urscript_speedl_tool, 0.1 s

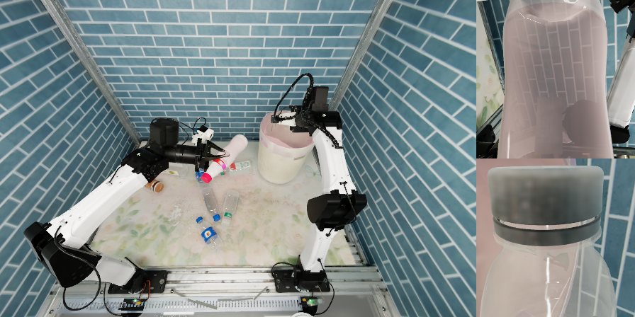R 237 449 595, -6 58 81, -2 -82 58, 45. L -40 421 350, 97 21 6, 22 -97 -13, 45. Camera 797, 1 77 64, 100 -1 0

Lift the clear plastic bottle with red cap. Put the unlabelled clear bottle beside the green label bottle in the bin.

speedl(in_tool([0.000, 0.000, 0.000, 0.00, 0.00, 0.00]), a=5) # right
rq_move(183) # right
speedl(in_tool([0.000, 0.000, 0.000, 0.00, 0.00, 0.00]), a=5) # left
rq_move(183) # left
